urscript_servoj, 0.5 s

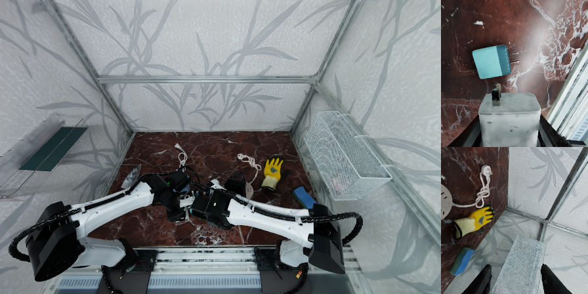R joints 70 88 72 -87 71 0, 233 -142 255, 86 -41 -32, 38 9 92, 54. L joints -42 84 54 -55 10 27, 166 114 80, -8 -16 -98, -93 -34 13, 54. Camera -48 -58 797, 64 0 -77, 0 -100 0
servoj([1.2139, 1.5427, 1.2577, -1.5210, 1.2308, 0.0061]) # right
rq_move(107) # right
servoj([-0.7321, 1.4670, 0.9441, -0.9627, 0.1686, 0.4650]) # left
rq_move(109) # left

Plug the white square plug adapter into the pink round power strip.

servoj([1.3790, 1.6982, 1.3437, -1.5710, 1.2256, 0.1048]) # right
rq_move(109) # right
servoj([-0.5152, 1.5169, 1.1362, -1.1599, 0.2942, 0.3519]) # left
rq_move(219) # left
